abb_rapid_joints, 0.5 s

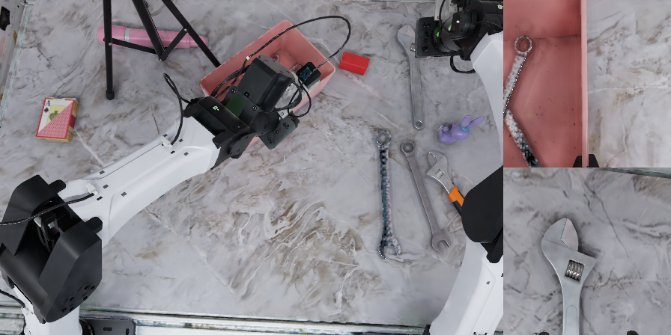R joints -1 136 124 -47 8 -6, 583 -338 103, 50 -15 -85, 0 -98 18, 44. L joints -40 123 94 -23 1 10, 429 -49 81, 47 -40 -79, -74 -66 -10, 3. Camera 138 -12 732, 26 2 -96, 5 -100 -1
T_ROB_R: MoveAbsJ [-0.7,136.4,123.9,-47.3,8.5,-6.2], vmax, fine, tool0;
T_ROB_R: g_MoveTo 44.0;
T_ROB_L: MoveAbsJ [-39.8,123.4,94.0,-23.1,1.3,10.5], vmax, fine, tool0;
T_ROB_L: g_MoveTo 3.1;

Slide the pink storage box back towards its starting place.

T_ROB_R: g_MoveTo 45.1;
T_ROB_L: MoveAbsJ [-44.6,123.5,92.7,-22.3,-1.4,6.5], vmax, fine, tool0;
T_ROB_L: g_MoveTo 0.0;
